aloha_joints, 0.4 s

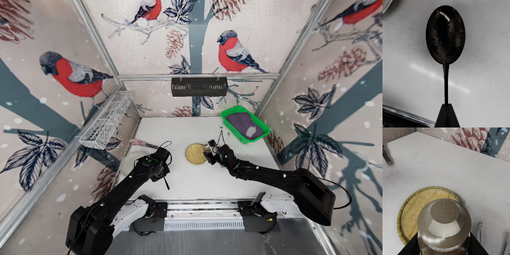R joints 43 81 34 17 6 3, 305 -48 121, 70 50 -51, 58 -81 0, 57. L joints -25 63 42 -61 -5 -53, 173 242 87, 15 2 -99, 49 -87 6, 4. Camera -52 63 795, 64 0 -77, -1 -100 -1
[-0.428, 1.100, 0.738, -1.067, -0.083, -0.930, 0.04, 0.745, 1.421, 0.601, 0.288, 0.107, 0.059, 0.60]

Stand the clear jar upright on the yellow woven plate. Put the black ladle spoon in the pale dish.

[-0.076, 1.206, 0.808, -1.064, -0.077, -0.918, 0.00, 0.781, 1.624, 0.583, 0.759, 0.117, 0.031, 0.17]
